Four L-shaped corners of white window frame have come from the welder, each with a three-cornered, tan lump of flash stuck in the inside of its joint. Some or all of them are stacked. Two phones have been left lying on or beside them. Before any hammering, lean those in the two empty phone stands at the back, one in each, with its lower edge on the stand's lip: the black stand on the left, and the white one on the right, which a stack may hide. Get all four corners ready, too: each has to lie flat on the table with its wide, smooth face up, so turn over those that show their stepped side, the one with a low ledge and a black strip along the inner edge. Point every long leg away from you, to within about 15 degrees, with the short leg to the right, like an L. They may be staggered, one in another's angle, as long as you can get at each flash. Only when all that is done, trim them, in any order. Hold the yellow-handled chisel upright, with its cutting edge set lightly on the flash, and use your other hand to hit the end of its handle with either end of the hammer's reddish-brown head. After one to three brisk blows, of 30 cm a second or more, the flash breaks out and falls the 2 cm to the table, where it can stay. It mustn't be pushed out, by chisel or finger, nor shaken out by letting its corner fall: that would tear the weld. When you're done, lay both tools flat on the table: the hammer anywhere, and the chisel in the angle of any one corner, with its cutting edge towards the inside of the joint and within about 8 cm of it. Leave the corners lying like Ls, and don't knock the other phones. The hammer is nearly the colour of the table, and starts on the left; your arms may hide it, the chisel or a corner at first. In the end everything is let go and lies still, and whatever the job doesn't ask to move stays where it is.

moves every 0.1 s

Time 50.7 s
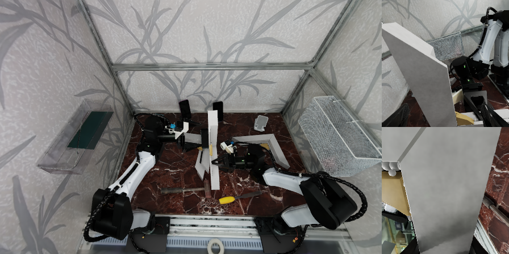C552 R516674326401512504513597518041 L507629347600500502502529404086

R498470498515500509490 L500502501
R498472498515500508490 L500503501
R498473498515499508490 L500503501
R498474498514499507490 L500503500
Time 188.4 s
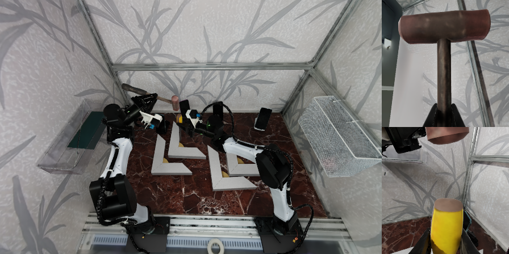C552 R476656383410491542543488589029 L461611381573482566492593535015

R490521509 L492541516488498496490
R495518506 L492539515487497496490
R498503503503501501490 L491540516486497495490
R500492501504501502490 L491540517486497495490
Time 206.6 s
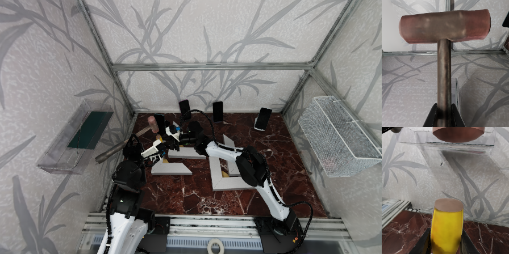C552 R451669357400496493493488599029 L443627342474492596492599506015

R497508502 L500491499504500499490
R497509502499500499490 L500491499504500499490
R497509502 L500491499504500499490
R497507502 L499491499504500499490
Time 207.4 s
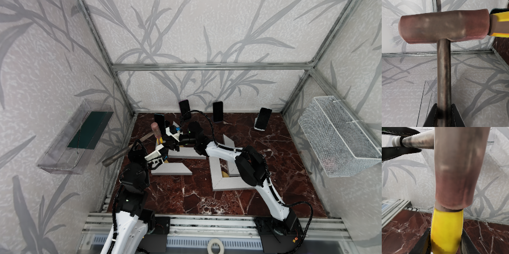C552 R451671358400497493494489599029 L443638344473497596492600501015

R499499499 L499439490511501500490
R500493498501500501490 L499449491511501500490
R500493498 L499477494507501500490
R500493498 L501502500
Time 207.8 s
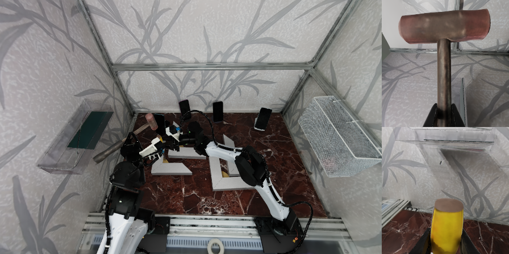C552 R451671358400496493494489599029 L442622341473487595494599512015

R500493498 L502509503497501502490
R500493498 L502509503497501502490
R500493498 L502509503497501502490
R500493498 L502509503497501502490
R501493499 L501509503
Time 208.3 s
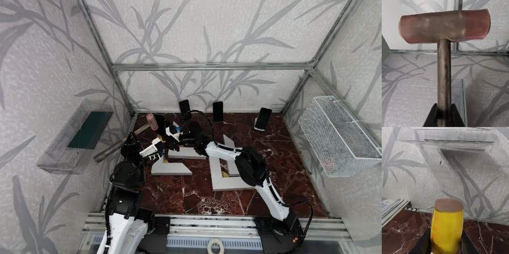C552 R451671358400496493494489599029 L443622341474487596493599512015

R501494499 L500508502
R501494499 L500507502
R501494499 L500504501
R501494499
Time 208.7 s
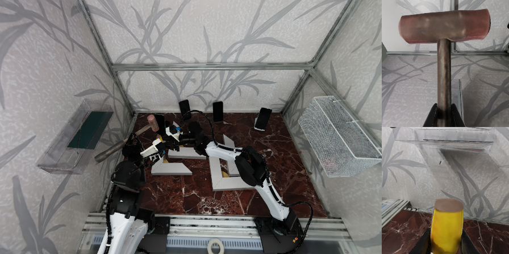C552 R451671358400496494494489599029 L443625342474489596492599509015

R501494499
R501494498
R501494498
R501494499
R502494499
R501495499
R501495498
R501497498
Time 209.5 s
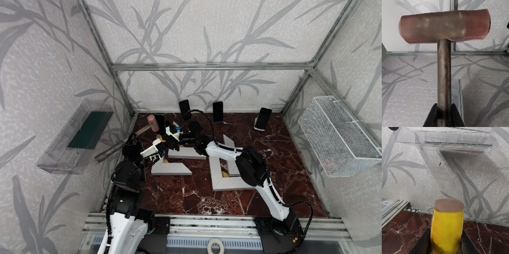C552 R451670358400496494494488599029 L443625342474489596492599509015

hold
R500502500
R500504500
R500504500
R500504499
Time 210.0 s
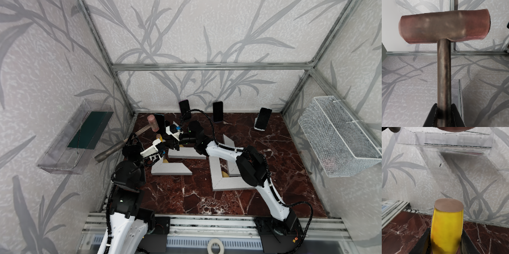C552 R451669358400496494494488599029 L443625342474489596492599509015

R500504500
R500503500
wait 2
R499503499499499499490 L499499500
R498505499 L499500500
R497508500
R497512501 L499501500
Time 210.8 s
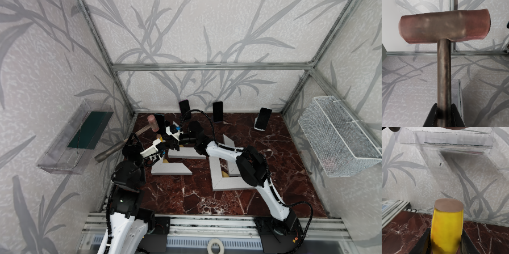C552 R451669358400496494494488599029 L443625342474489596492599509015

R497514502498499498490
R496516502
R496518503498500498490 L499498499
R495519503498500498490 L499498499
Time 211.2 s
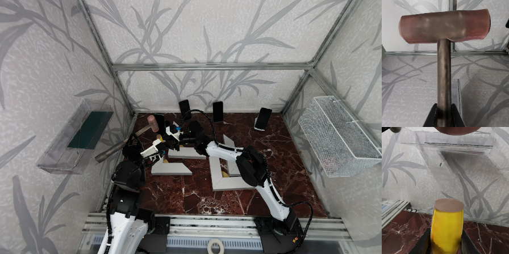C552 R451669358400496493494488599029 L443626342474490596492599508015

R496519504498500498490 L501561507486499503490
R496519503498500498490 L504625516470500506490
R496519503498500498490 L502553507486500503490
R496519503498500498490 L498448493509500498490
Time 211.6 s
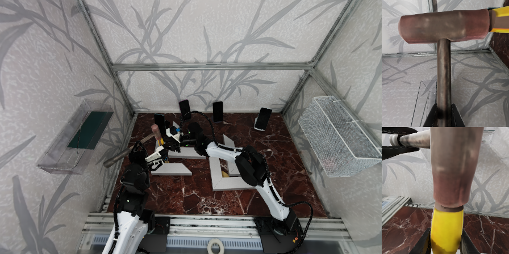C552 R452675358400501494494492600029 L442642344473499596492600499015

R500500500500500500490 L500500500500500500490
R500500500500500500490 L500500500500500500490
R500502500 L500518502496500500490
R500502500 L500514503494500502490
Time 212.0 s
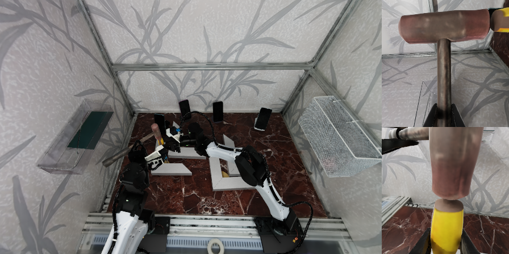C552 R452675358400500494494492599029 L443641344473499596492600498015

R500502500 L500504501
R500502500
R500502500
R500502500
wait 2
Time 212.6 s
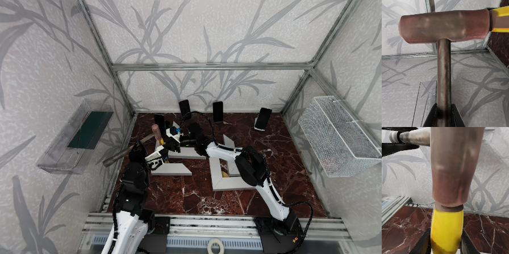C552 R452675358400501494494492600029 L443642344473500596492600497015

hold
hold
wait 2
L500487501
L500476500
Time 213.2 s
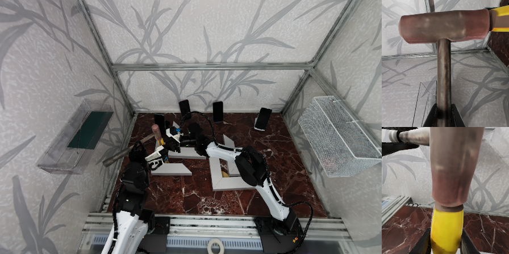C552 R452675358400501494494492600029 L443642344473500596491600497015

R500490500 L500463500499500500490
R500480500 L500450499498500500490
R500465500 L502440496497501499490
R500450500 L504440493495501498490
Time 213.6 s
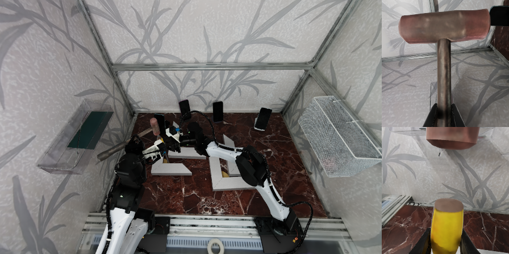C552 R452675358400503494494495600029 L443629345473504596490599493015

R512437502498504500490 L506448491493502496490
R525429504495509500490 L508459491492503495490
R547443509487518497490 L508478491489502495490
R566465517479526494490 L508491491488502495490
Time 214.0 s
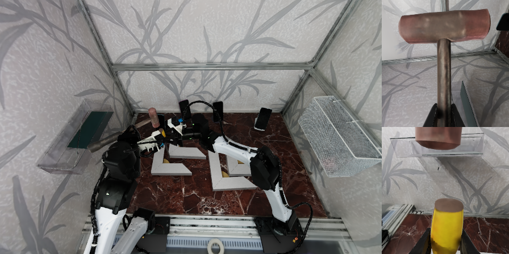C552 R460655356400504502502500600029 L446613343478509597493599490015

R577496525472531489490 L509507489484502494490
R578515529469533487490 L509515486482502494490
R576527527467532486490 L511524481478502491490
R576531522467532487490 L514530477476503490490
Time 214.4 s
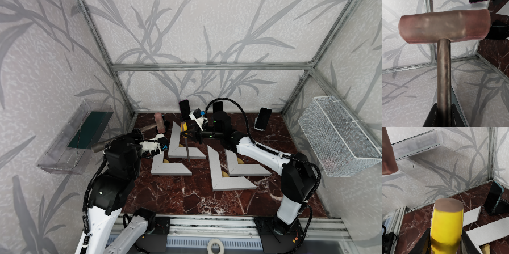C552 R487656363407520530534524591029 L451616340485526595497596473015

R577533519468532487490 L519536474472505487490
R579535518468532487490 L524542471469507486490
R580537517468532488490 L532548470466510484490
R581540516467532488490 L538554468464513483490
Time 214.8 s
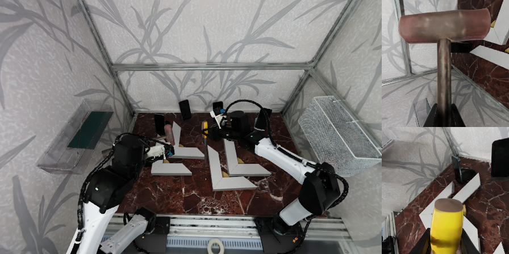C552 R512663368424542549564540565029 L459626334500552585505585448015

R581543513467532487490 L540559466462513482490
R581543511467532487490 L540561463461513482490
R580541508467532487490 L538566461460513483490
R580535508468532488490 L537574460459513484490
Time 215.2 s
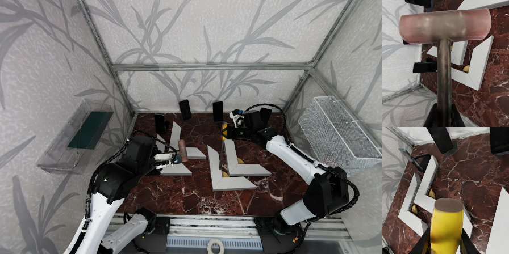C552 R539675372449567554586545526029 L470642328522573564510564424015

R579527510471531489490 L534584461459513487490
R578527511471531489490 L531585463461513489490
R578537511469531489490 L528583469467511489490
R578545509467531489490 L528579475473510489490
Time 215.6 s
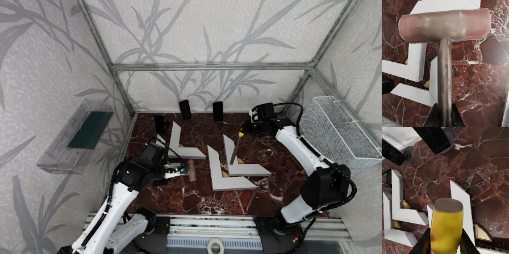C552 R561677377470580551592539492029 L476666322532587537506537407015

R577550507467530489490 L527574478477510488490
R576550506468530490490 L526571478479510489490
R574553505469529490490 L521563478481509490490
R573556502469529490490 L517556478483508491490
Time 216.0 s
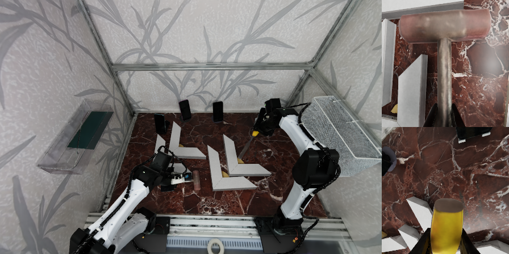C552 R589691383495595532585521452029 L482692320539589521503521402015

R568557501470527491490 L513546478486507493490
R564557498471526491490 L510539478488506494490
R547556493476520493490 L507536478488505495490
R531555488480514495490 L506536476488505496490
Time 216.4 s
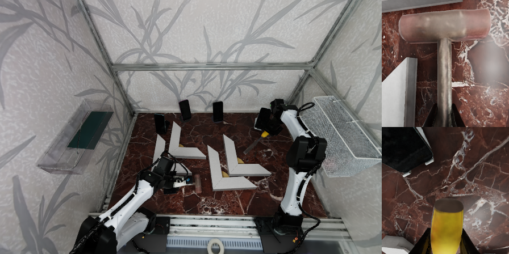C552 R608705388507599513571504430029 L484704321542589520503521402015

R514552483484508498490 L504535474487505497490
R506549486488505499490 L503533472486505497490
R502548487490503500490 L503523472486505497490
R501547488490502500490 L503514473486505497490
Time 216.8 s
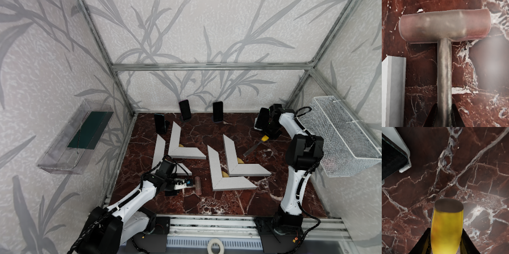C552 R610714387509599509568500427029 L484712321542589520503520402015

R501539489491501500490 L503508473487505497490
R500530488491501500490 L502507471486505497490
R500524487491501500490 L501508469485505498490
R500522486491501500490 L500509468484505498490
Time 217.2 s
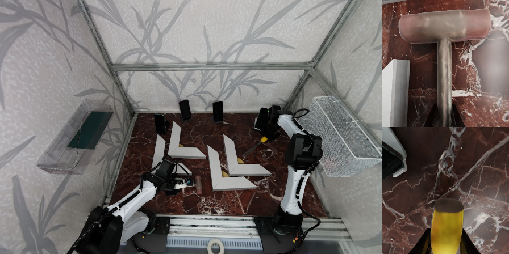C552 R610717388509599510568501427029 L485711321544588520503521402015

R500522485490501500490 L499509469485505499490
R500522484490501500490 L498509471486504500490
R500520484490501500490 L496508475488503501490
R499514486492501500490 L496506480491502501490
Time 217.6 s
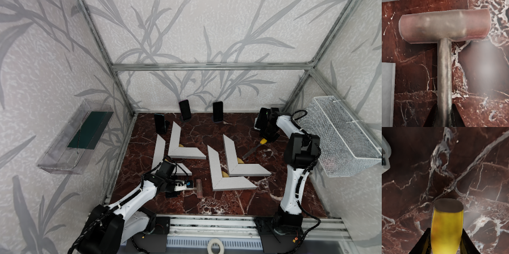C552 R610722385509599504568497427029 L485713317546588512500514401015

R500506491495501500490 L496504485493502502490
R500500495 L497503490495501502490
R500499498 L498502494497500501490
L499501498
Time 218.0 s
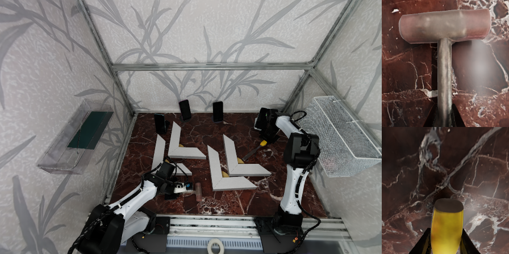C552 R610723383509600501567494426029 L484714314545589507499509400015

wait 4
R503502498500500501490 L500503500
R506505496 L501507501501501500490
R505509496 L501510501
R505511499501500502490 L501511502
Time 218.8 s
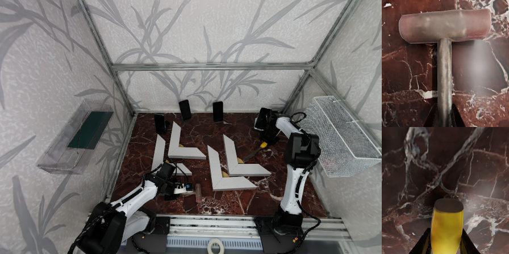C552 R611725381509600498567492426029 L484716313544590505499506400015

R504507503 L498510501502501501490
R502505505 L495510499501500503490
R501506504 L492510497500500505490
R500506503501499501490 L488514493498499508490
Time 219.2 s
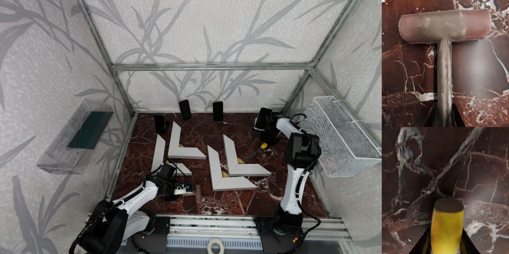C552 R611727381509600499566493425029 L484718313545589505499506400015

R500504503 L487514493498499508490
R500504503 L487513493498499508490
R500504503501499501524 L486513494498499509528
R500504503501499501524 L486513493498499509528
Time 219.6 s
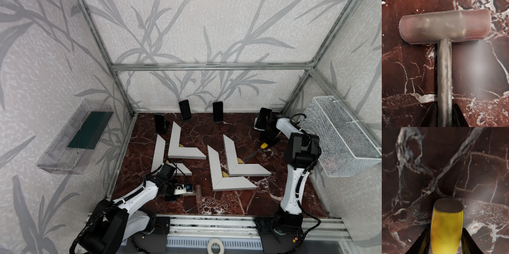C552 R611727381509600499566493425043 L484718313546589505498506400031

R500504503501499501518 L485513494498499509522
R500504502 L484513493498498510500
R500504500 L484513493498498509500
R501503499 L485510495499499509500
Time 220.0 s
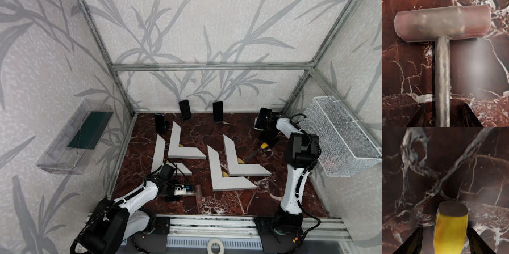C552 R611727382508600500567494426052 L484719312545589504499505400042

R501494499 L486503494498499509500
R500486499 L485496491497499509500
R500472497499500500500 L484483490496499509500
R499458498499500500500 L486470492497499508500
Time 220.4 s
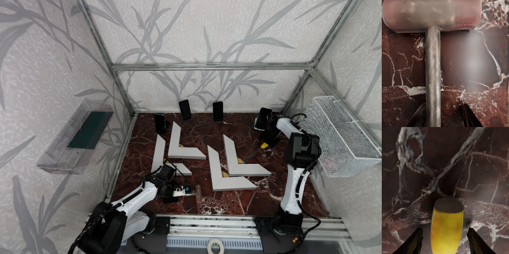C552 R611725381508600498567493426052 L482717310541591501499502400042

R500449501 L493458501501499505500
R500445501502500500500 L496454504502500503500
R499452497 L496463501501500503500
R499459494 L495471499500500503500
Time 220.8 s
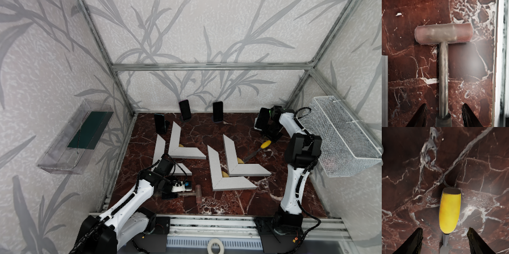C552 R611716382508600498567494426052 L482705312541591504499505400042

R499467494 L495483498500500503500
R500472497 L495490499500500503500
R500476498 L496493501
R500477500503500499500 L497493503502500502500
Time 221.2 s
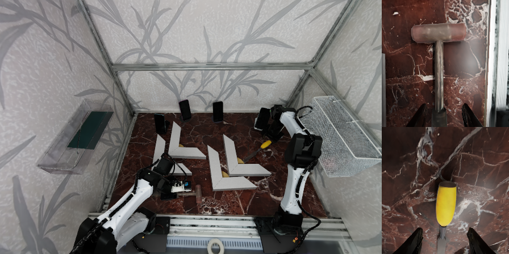C552 R611714381507600496567492426052 L481703310540592502499502400042

R500477501504500499500 L498492505503500502500
R500477502504500499500 L499492505503500501500
R500479502504500499500 L499494505503500501500
R500483502503500499500 L499497502
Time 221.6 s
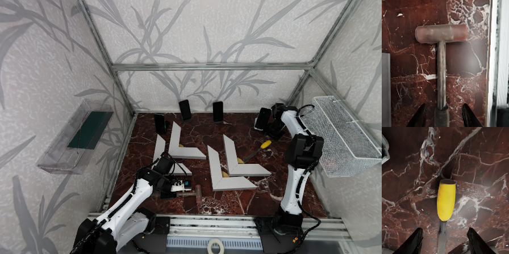C552 R611709381508600498567494426052 L481702311539592503499504400042

R500490501 L499499501
hold
R500503499
R500504500
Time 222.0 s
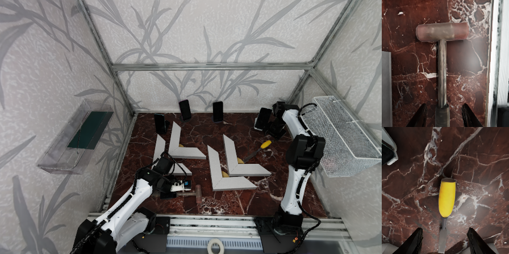C552 R611707381508600499567494426052 L481702311538592504499504400042

R500504500
R500503500
R500503500
R501503500
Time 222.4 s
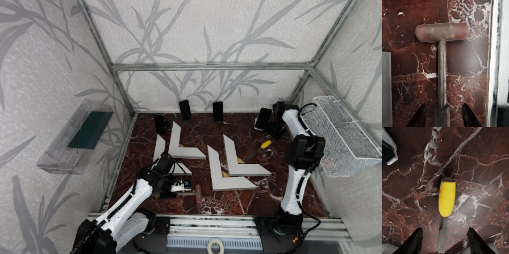C552 R611707381508600499567494426052 L481702311538592504499504400042

R501503500
R501503500
R500503500
R500503500
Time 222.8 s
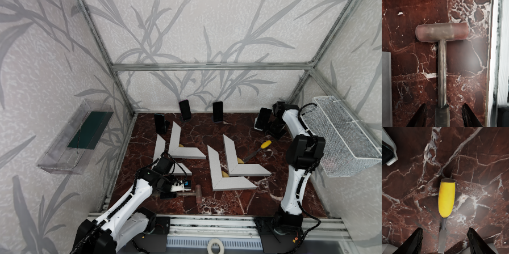C552 R612707381508600499567494426052 L481702311538592504499504400042

R500503500
R500503500
R500503500
R500503500
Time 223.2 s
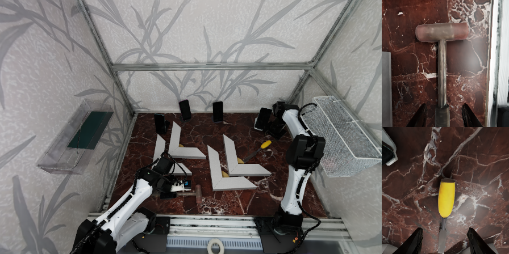C552 R612707381508600499567494426052 L481702311538592504499504400042

R500503500
R500503500
R500503500
R500503500
R500503500
done
